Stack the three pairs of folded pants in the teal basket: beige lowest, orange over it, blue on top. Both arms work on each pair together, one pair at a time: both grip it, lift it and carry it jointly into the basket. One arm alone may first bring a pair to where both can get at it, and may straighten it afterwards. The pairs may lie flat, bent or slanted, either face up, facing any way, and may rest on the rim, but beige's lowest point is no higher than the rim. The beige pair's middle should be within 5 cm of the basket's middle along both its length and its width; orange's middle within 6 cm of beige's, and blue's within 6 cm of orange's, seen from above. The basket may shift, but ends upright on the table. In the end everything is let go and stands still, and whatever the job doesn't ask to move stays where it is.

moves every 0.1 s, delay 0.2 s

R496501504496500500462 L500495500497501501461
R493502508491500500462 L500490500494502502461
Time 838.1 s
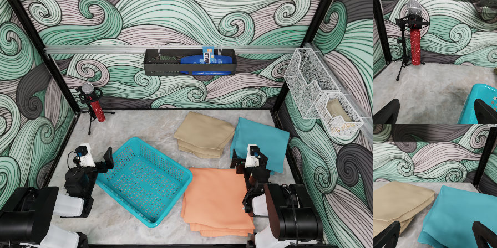C549 R558688372502509600600499498094 L404685372502505600600490498095

R487503517484500500479 L507486508489504504480
R481501525479500500500 L512486517484505506500
R477509530474501500500 L521502526477507507500
R476520529469501500500 L527519529472508508500
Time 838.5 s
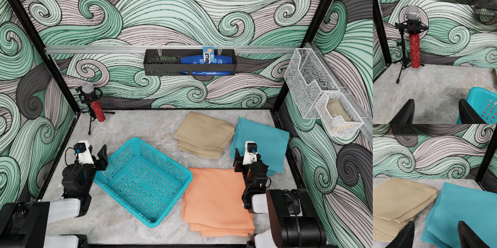C549 R555688375500517599600499500057 L405679373503506600600491498056

R485526517474502500500 L521527519476506507500
R485530516474503499500 L519529518478506508500
R482530517475503499500 L519525519481506508500
R476521525477502499500 L523514526484507508500
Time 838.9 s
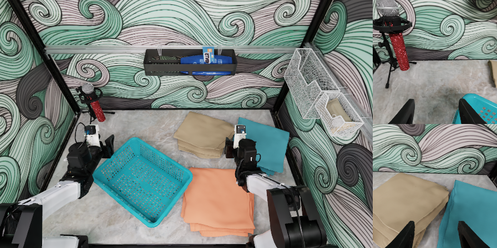C549 R547687385498536593600499503057 L412678382510524596599496491056

R474513528480501500500 L525508528487507507500
R476513527481501499500 L524508527487507507500
R476516526481501499500 L524511527487507507500
R482515517484501499500 L517510519490506506500
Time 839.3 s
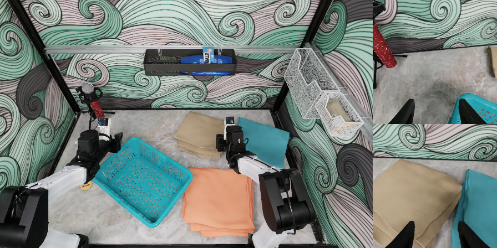C549 R539692395497554584600500504057 L419681390515539591599500484056

R481515517484501499500 L517510518491506506500
R480515519484501498500 L519510518491507506500
R474514527484501498500 L523507525491508506500
R479513518487501498500 L519506519493507505500
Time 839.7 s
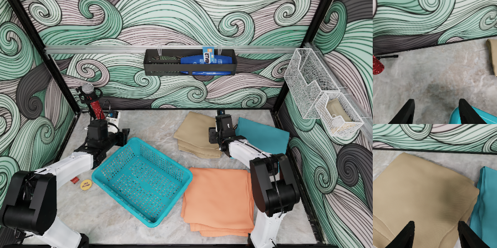C549 R532695403496566575600500505057 L425684398518548586598503478056

R481518515485501498500 L519506517493507505500
R482522515484501498500 L520508516492507505500
R480523521484501498500 L522507520492507505500
R479532517484500498500 L524508522492508506500
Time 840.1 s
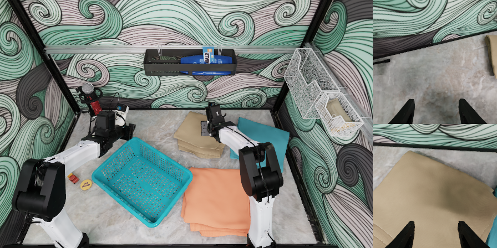C549 R524698412496574567600500506057 L430685405520554582596505473056

R481539510483499498500 L525510522491508506500
R487541503485500498500 L525512522491508506500
R492540497488500499500 L524513520491508506500
R496532493491500499500 L521514516491507506500
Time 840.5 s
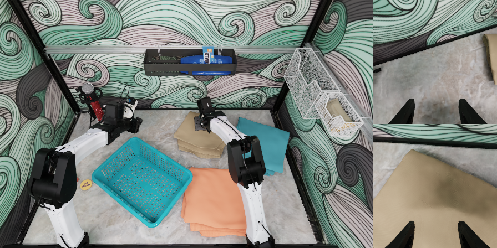C549 R517706422496581559600500506057 L437685414522559577594508467056

R496522495494500500500 L519514514491506506500
R496517497496500500500 L517515512492505505500
R496518498 L516515511492505505500
R489517496 L514516509493504505500
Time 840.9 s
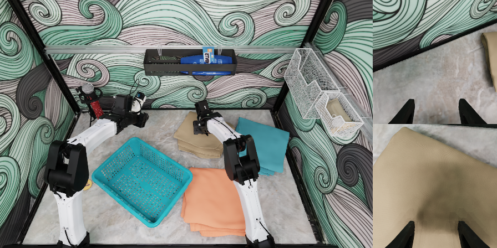C549 R517714421497585553600499506057 L444687421524564573592510461056

R483516494 L512515508494504505500
R470516490 L511515506494503504500
R458515486497499500500 L510514506495503504500
R449516482496499500500 L509513505496502503500
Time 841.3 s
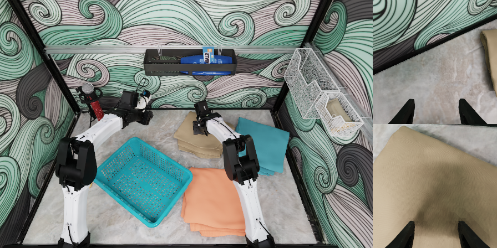C549 R516714421498585553600499505057 L448689425524568569590511458056

R446516480496499500500 L507513504496502503500
R455516480495500500500 L506512503497502503500
R460517480494501499500 L506511503498501503500
R462517480494502499500 L505512503498501502500
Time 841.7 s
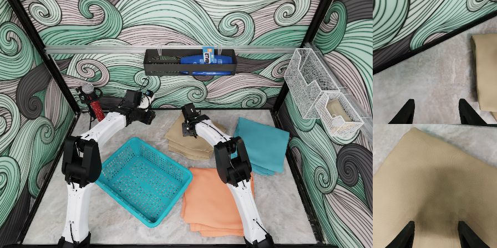C549 R501714418497583555600500507057 L450692427524570567589511456056

R468517482494502498500 L505511503498501502500
R466517480495501499500 L505512503498501502500
R465517479495501499500 L505513503498501502500
R471515482495501499500 L504514502498501502500
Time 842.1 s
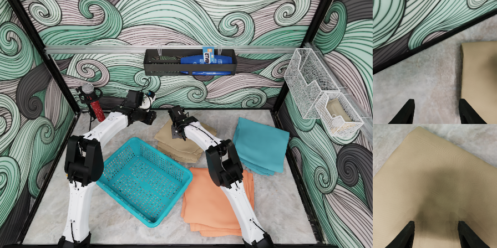C549 R489714415496583555600501507057 L451694428524571566589511456056

R477513484496501499500 L504515501
R492499485495504500500 L503515501
R504486487494507500500 L503515501
R509480489494508501500 L503516501
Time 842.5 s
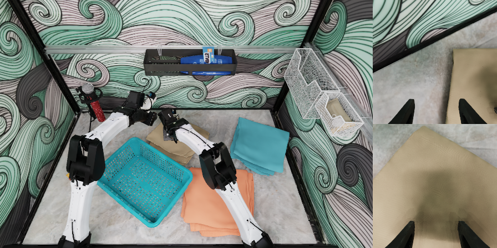C549 R480714412495583556600502507057 L451696428524572565589511456056

R514477489494513504500 L503519500
R518480489494517506500 L503521500
R515482489495515505500 L503519500
R515475493498514506500 L503516501
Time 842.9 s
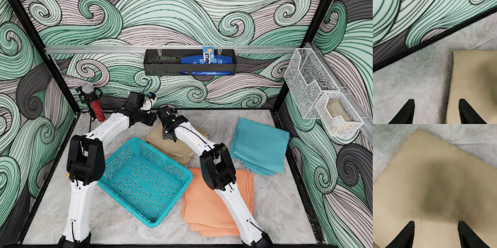C549 R481711410497586552600504499057 L451697429524572565589511456056

R514470496500512506500 L503513500
R514467497501511506500 L503512500
R514469497501509505500 L503512500
R513474495500508504500 L503511500
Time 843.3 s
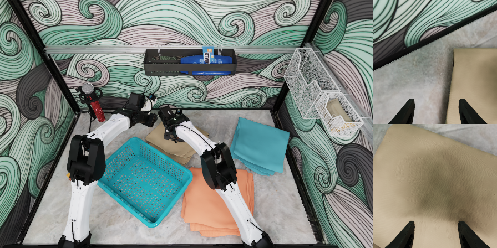C549 R484710408500588548599508486057 L451699429524572565589511456056

R513480494499507503500 L502510500
R512482493499507502500 L501507500
R511483493499506502500 L500503500
R510483495500505502500
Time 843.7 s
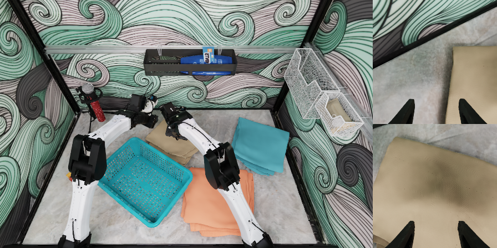C549 R487706408500587549597512479057 L452701429523573564589511455056

R508483496500503501500
R507483497
R506484497
R505484498
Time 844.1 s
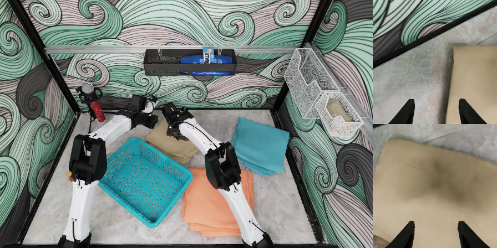C549 R488705407501588548596512476057 L452702429523573564588512455056

R505483498
R504484499
R503487500
R501492501
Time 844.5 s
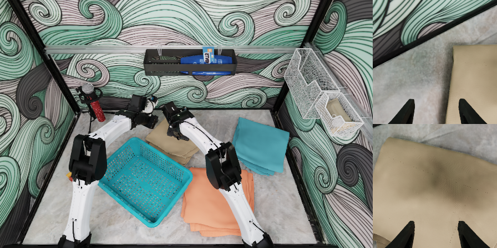C549 R489704406501588547596512475057 L452702429523573564588512455056

R499497501
hold
hold
hold
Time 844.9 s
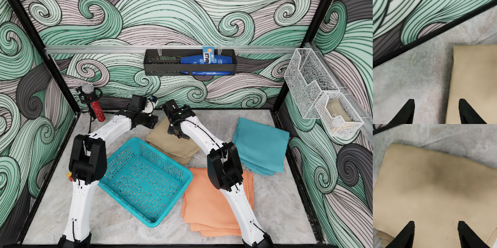C549 R489701406501588548596513475057 L452702429523573564588512455056

R499502500
R499502500
R499502500
R499502500
R499502500
R500502500
R500502500
R500502501
R500502500
R500502500
R500502501
R500502501
R507503501500501502500 L504501501501500503500
R514504500501502503500 L508503502502500505500
R528507500501506505500 L517508504504500507500
R539502502502509507500 L523512506505500508500
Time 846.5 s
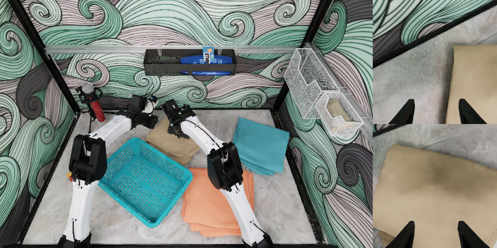C549 R490702406501588548596513475057 L452702429522573565588513455056

R535494506505509508500 L522513508505500507500
R533495508506509508500 L519515510506500507500
R528500506506508508500 L514513512506499506500
R526505504504508507500 L511510513507498505500
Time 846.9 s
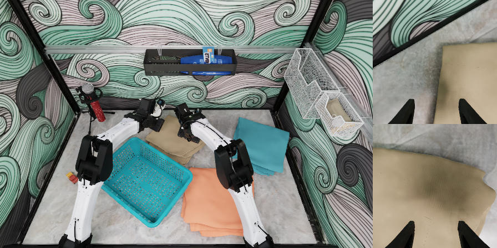C549 R503706405503589546593514466057 L459707428519573565586520454056

R516504503503505506500 L508505512506499504500
R509505504504504505500 L505506510505499503500
R504506503504502505500 L503505509505499502500
R502507501503502504500 L503507508504500502500
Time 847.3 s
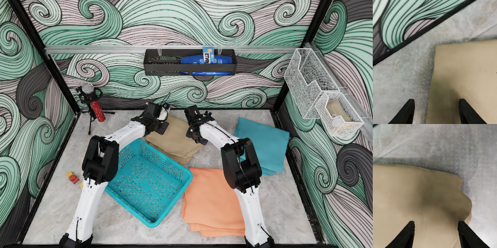C549 R511710405504588548589519459057 L462712429514572568585525455056

R501506501503502504500 L503510506503500502500
R502504502503502503500 L502513504
R503506501502501503500 L502515503
R504506501501501502500 L501516502
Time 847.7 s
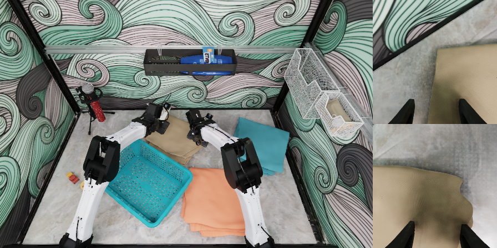C549 R512713405503587549588521457057 L463712431514570570585528456056

R505506500 L501518501500500502500
R505508500501502502500 L501519500
R505508499 L500519499
R504506498 L500518498499500503500
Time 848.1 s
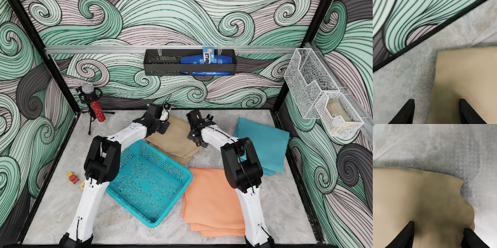C549 R512715406502586551587523457057 L463712431514568572585528457056

R503504498 L500518498498500503500
R503504498 L499518498498500503500
R503503498 L499518497497500503500
R503503498 L499518497497500503500
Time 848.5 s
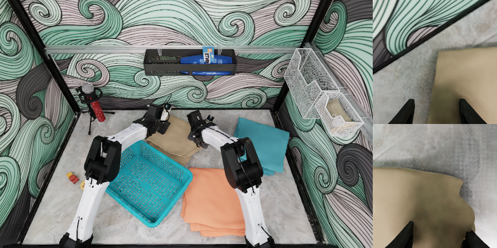C549 R512716406502586551587524456057 L464712432514567573585529457056

R503503497 L499518497497500502500
R503502497 L499517496497500502500
R502501497 L498517495496500502500
R502500497 L497517494495500502500
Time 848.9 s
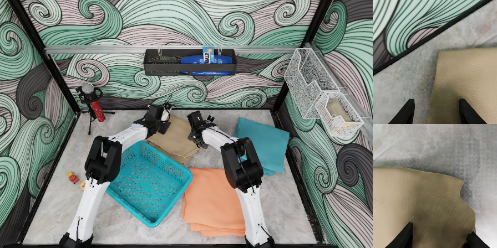C549 R513716406502585552586525456057 L464712432514566574585530458056

R502500497 L497517494495500503500
R502500497 L497517494495500503500
R502501497 L497517494495500502500
R501501497 L497517494495500502500
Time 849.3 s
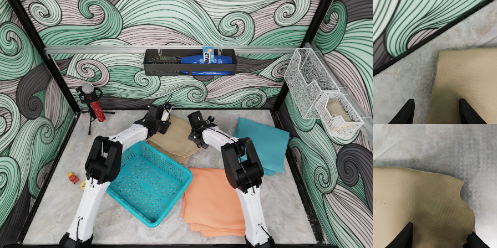C549 R513716406501585552586525456057 L464712433514565574585530458056

R500501498 L497517494495500502500
R500501498 L496517494495500502500
R500501498 L496517494495500502500
R500501498 L496516493495500502500
L496517493495500502500
R500496499 L496513493494501503500
R500491499499501500500 L496509493494502503500
R497480497499503501500 L496500494494504503500
R495471495499506501500 L496491494494506503500
R488475491500508502500 L494494495494508503500
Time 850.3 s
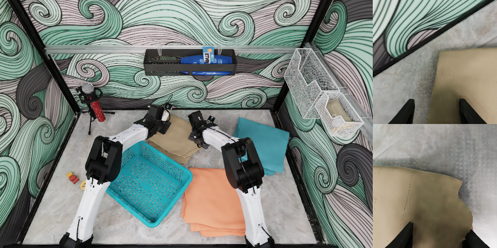C549 R513716405502586550586524455057 L464712433514565575585531457056

R483481491503509502500 L494497498495509502500
R479488492504508502500 L493498500496509500500
R484497497505506501500 L493502500497507500500
R492502503505505501500 L494505499497505500500
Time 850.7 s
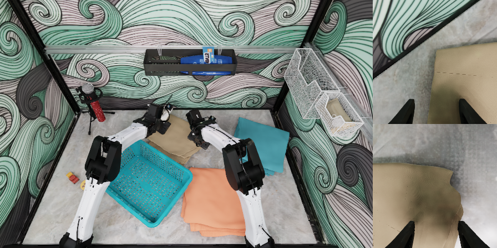C549 R512712401505589546583522449057 L465712432517568571581532451056

R498505507505505501500 L494507499498503500500
R498504510506504501500 L494509499497502500500
R496504512507503501500 L493511499
R495506512506503501500 L493513499
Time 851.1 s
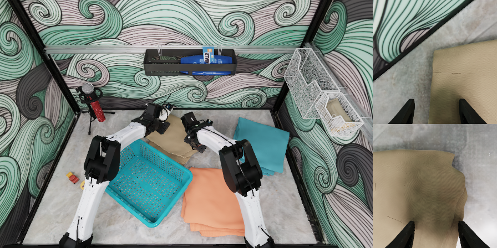C549 R509713397507589545581521446057 L465712432521568570579531447056

R495508512506503501500 L493515499497501501500
R496507512506503501500 L493516498497501501500
R496508511505502501500 L492516497497501501500
R496507510505502501500 L492516497496500501500
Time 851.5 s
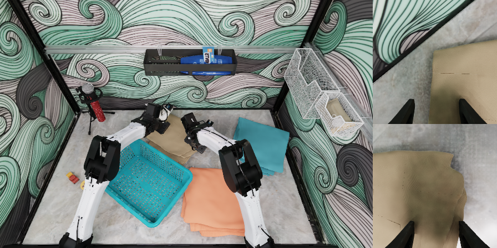C549 R509714398507589546580522445057 L465713433522567571578531446056

R496506511505501501500 L491515496495500501500
R496506510504501500500 L491515496495500501500
R496505511504501500500 L491515495495500501500
R496505510504501500500 L492515495495500501500
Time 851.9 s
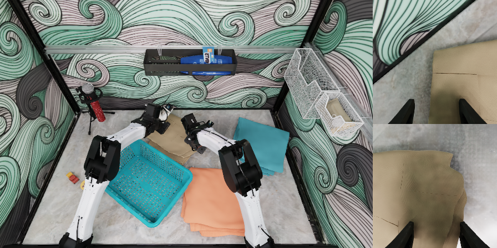C549 R509715398507588546580523444057 L465713433522567571578532446056

R497505508503501500500 L492515495495500502500
R497503505 L492514495495500502500
R498501502 L492514495495500502500
R498500501 L492514495495499502500
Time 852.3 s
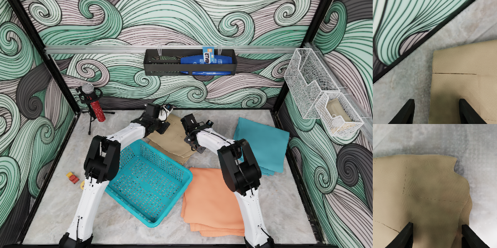C549 R509716400507587549579525444057 L465713433523566571578531446056

R498500500 L493514495495499502500
R498500500 L492514495495499502500
R498499500 L492514495495499502500
R498499500 L492514495495499502500
L493514495495499502500
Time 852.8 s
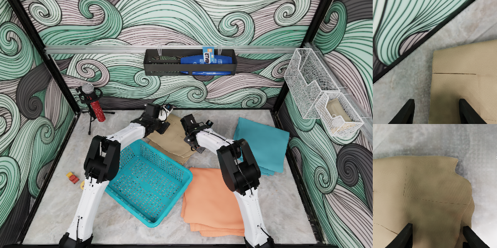C549 R509716401508586550579525444057 L465713433523566571578531445056

L492514495495499502500
L492514495495499502500
L492514495495499502500
R500500498499500500460 L492514495495499502460
R500500498499500500460 L492514495495499502460
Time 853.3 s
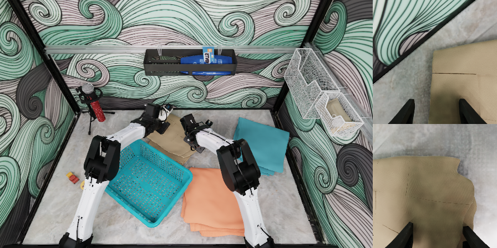C549 R509716401508586550579525444057 L465713433523566571578531445056

R502502497499500500461 L491512496496499502463
R503502498499500500467 L494508495496499502482
R503502498499500500468 L498506494496500501492
R503502498499500500468 L499504495497501501493
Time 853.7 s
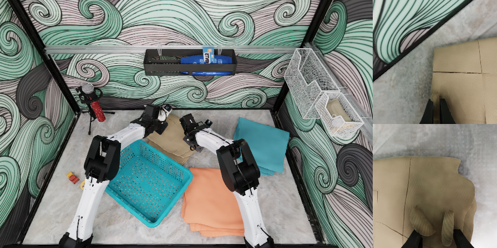C549 R508716401507586550579526444034 L464715434522567571578531446008

R502502498 L499504495497501501493
R501502498 L499504495497501501493
R501502498 L499504495497500501493
R501502498 L498504495
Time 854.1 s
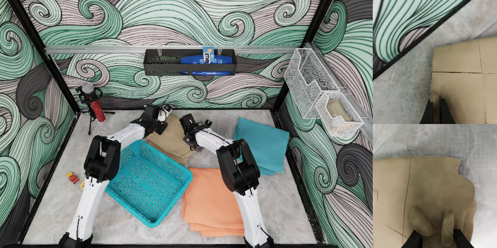C549 R508716401507586550579526445034 L463715434522567571578531446008

R501501498 L499503496
R501501498 L499503496
R501501498 L499503496
R501501498 L499503496
L499503496
L499503496
L499503496
L499503496
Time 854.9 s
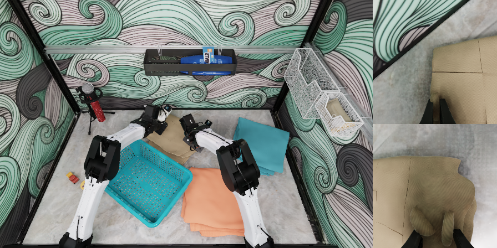C549 R508716401507586550579526445034 L463715433522568570578531446008

L499503496
L499503496
L499503496
R494490504501500502490 L505493492502501502492
R487480509503500504490 L512482488506502503493
R482458513507501507490 L517460485511504506493
R478438517511501510490 L521437485516505508493
R480417523516503512490 L522415491519507506493
R482419528519504512490 L523416497518507502493
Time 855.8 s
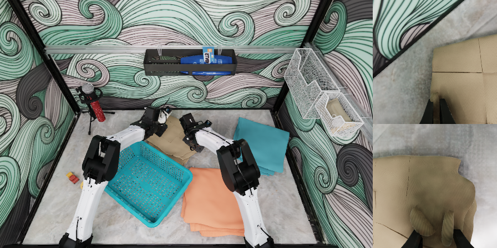C549 R507715398506589545580523444034 L462715430518567572577536447008

R483426531521504511490 L524424502516508498492
R487417530522504512490 L521412505518507498492
R491432526519504509490 L516419508517505497493
R494441524517504507490 L514419510518504496493
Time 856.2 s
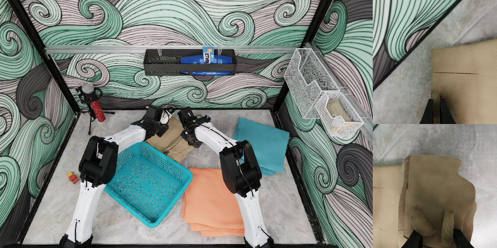C549 R503705399501589546578528445034 L464709426515567573572543445008

R496449522516504505490 L514419512519504494492
R498454522516504504490 L514421513519503494492
R498454523516503504490 L514422514519503493492
R497454523517503504490 L513422514519502493492
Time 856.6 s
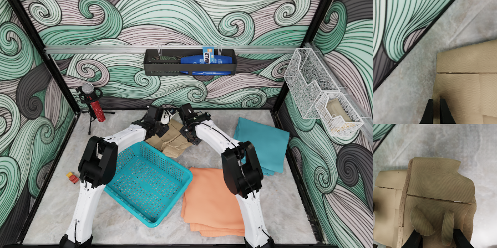C549 R502701399498588548577532445034 L465708425515568572569545443008

R498456523516503503490 L513425514518502493492
R499440519515504504490 L509412513517501494492
R500455513510503503490 L505429512514500494492
R501451505506502503490 L502430508510500497492
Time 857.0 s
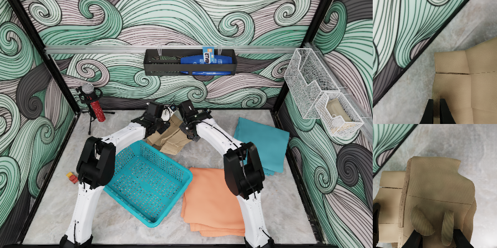C549 R501692403496583555575539447034 L467698426518563576568547444008

R501453493501501502490 L498438498504500499492
R499448486499501501490 L495438492
R492453470 L486442475498499499492
R484464454495500499490 L480447461497498499492
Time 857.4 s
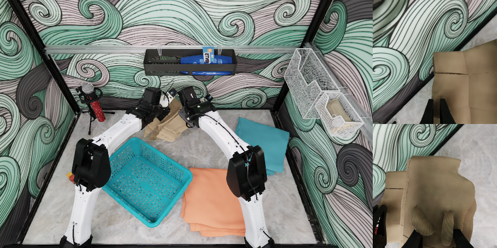C549 R500671407493575566571550451033 L469675429521554582569551449008

R482489446493500497490 L476467453495498499492
R482503447493500497490 L477486454494498499492
R485511452493501497490 L479504459494497498493
R491517468493502496490 L487513475494497498493
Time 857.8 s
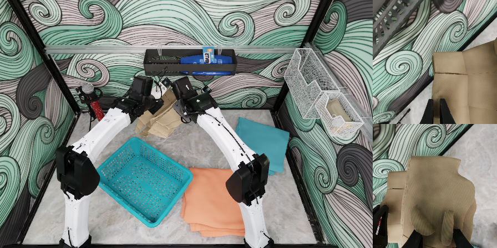C549 R494654395490573568570553453033 L463655417521554582569551449008

R490520470493502496490 L487513476495497497493
R488523467494502495490 L486508474497497496493
R486522459494502495490 L482505466497497495493
R490517467495502495490 L488497476499498495493
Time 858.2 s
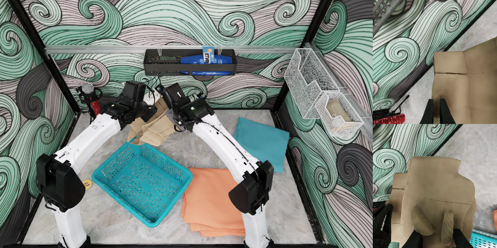C549 R489653384490574566570553452033 L458657405520560578569548446008

R492513469496503495490 L488494476500497494493
R492516468496503495490 L486500474498497495492
R488519460494502494490 L481508467496497495493
R491520466494501494490 L486506477497497496493
